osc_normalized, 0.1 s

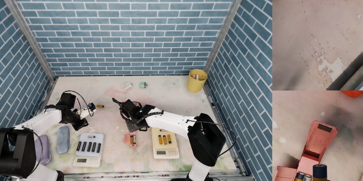R 285 -43 104, 40 10 -91, 37 -93 6, 13. L 317 235 80, 31 -27 -91, -79 -61 -9, 29. Camera -143 -31 866, 66 -2 -75, -3 -100 1

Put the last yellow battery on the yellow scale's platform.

[-0.016, -0.051, 0.006, 0.000, -0.001, -0.026, 1.00, 0.037, -0.005, -0.006, 0.004, -0.001, -0.035, 0.35]
